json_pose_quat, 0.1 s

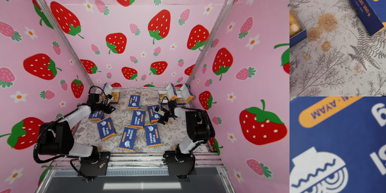R 307 -202 27, 20 49 -85, 91 -40 -2, 95. L 366 247 121, 49 -39 -78, -56 -83 6, 75. Camera -73 -51 800, 64 -1 -77, -1 -100 0
{"right": {"position": [0.307, -0.202, 0.027], "rotation": [0.159, -0.806, -0.522, -0.228], "gripper": 0.095}, "left": {"position": [0.366, 0.247, 0.121], "rotation": [0.123, 0.904, -0.268, 0.309], "gripper": 0.075}}

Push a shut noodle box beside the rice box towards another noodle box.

{"right": {"position": [0.345, -0.192, 0.037], "rotation": [0.136, -0.804, -0.519, -0.255]}, "left": {"position": [0.398, 0.295, 0.145], "rotation": [0.162, 0.900, -0.066, 0.399], "gripper": 0.074}}
